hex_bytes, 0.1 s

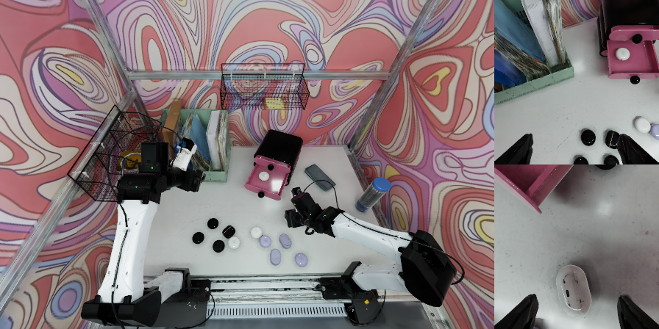R 200 801 393, -15 83 53, 97 3 24, 67. L -185 540 417, 28 69 67, 92 1 -39, 72. Camera 881, 0 77 64, 100 0 0

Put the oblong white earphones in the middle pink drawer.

7EA7EF8107F77E68014CA7FA7E97DF8037F77FB3C3
